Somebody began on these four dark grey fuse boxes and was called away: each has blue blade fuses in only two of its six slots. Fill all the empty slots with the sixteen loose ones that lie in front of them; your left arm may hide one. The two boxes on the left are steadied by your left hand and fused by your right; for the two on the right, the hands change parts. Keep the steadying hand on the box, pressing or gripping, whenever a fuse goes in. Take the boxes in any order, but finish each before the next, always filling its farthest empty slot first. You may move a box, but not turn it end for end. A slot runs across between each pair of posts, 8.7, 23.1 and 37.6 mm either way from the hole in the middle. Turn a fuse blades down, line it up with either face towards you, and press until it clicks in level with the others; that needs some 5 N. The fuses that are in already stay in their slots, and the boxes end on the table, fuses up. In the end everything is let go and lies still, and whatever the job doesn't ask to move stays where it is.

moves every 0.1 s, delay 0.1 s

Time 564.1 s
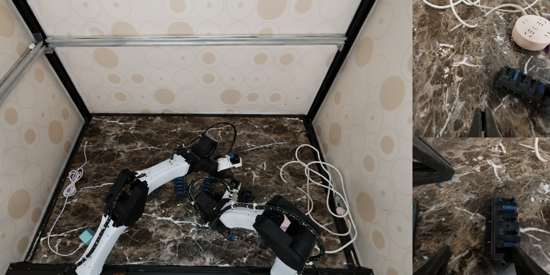C552 R526723346535569563590494457075 L524716371577564500503496400004

R506518510
R503519507499501503500
R501520505498501505500
R499519502498501506500
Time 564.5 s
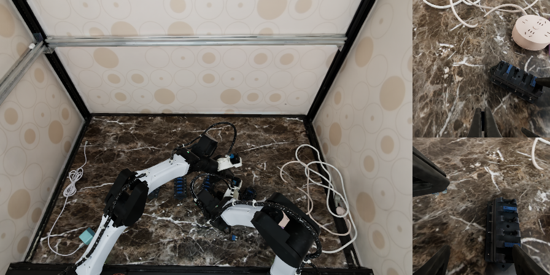C552 R528724349538566565590490457075 L524716371577564500503496400004

R498519501497501507500
R498519499497502508500
R497519499497502508500
R497519499497502508500
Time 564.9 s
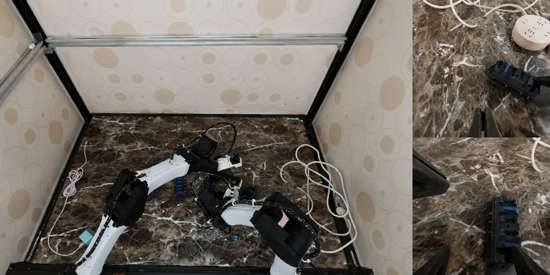C552 R528724350539565565590490457075 L524716371577564500503496400004

R497519499497502508500
R497519498497502508500
R497519498497502508500
R497519498497502508500
R497519498497502508500
R497519498497502508500
R497519498497502508500
R497519498497502508500
R499510496496500502500
R501501493495498496500
R501496493496499499500
R501491495497501503500
R499486498500502508500
R498480503503504511500
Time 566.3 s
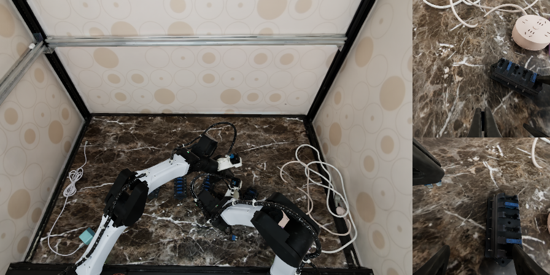C552 R529725347539570561590485459075 L524716371577564500503496400004

R498478507506504509500
R499480510508504506500
R500482512509503503500
R500482514510503502500
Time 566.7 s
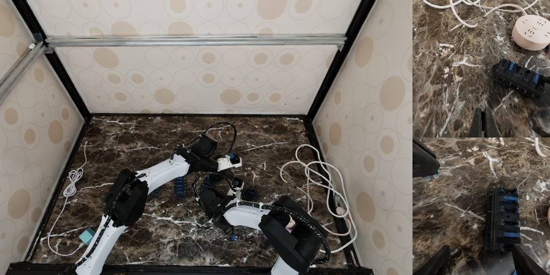C552 R528724344535575557590490459075 L524716371577564500503496400004

R500481514510503502500
R500481514510503502500
R500482514510502501500
R499485512509502500500
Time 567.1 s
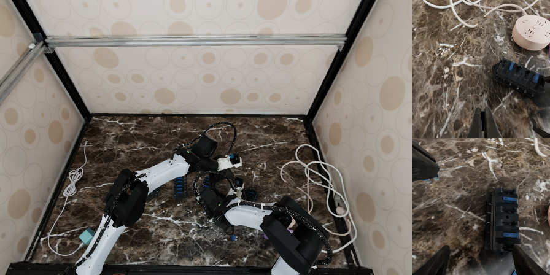C552 R529723345534574558590492457075 L524716371577564500503496400004

R499489510507501500500
R499493507504501500500
R500496504
R500498502
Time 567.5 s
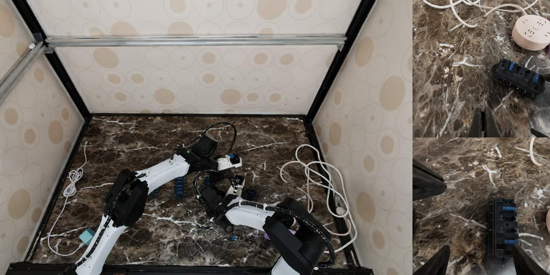C552 R528720347535571561590494456075 L524716371577564500503496400004

hold
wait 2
R504500497500500500500
R509499495501501501500
R517500490
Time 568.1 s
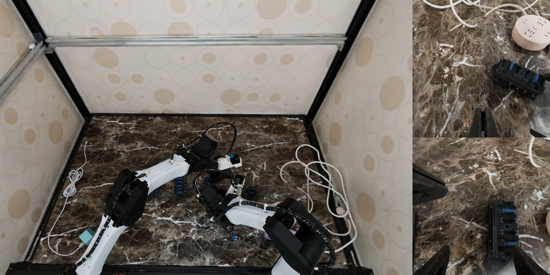C552 R528719348535570562589496455075 L524716371577564500503496400004

R524503485501502501500
R526508484500502500500
R522510486500501499500
R514514491
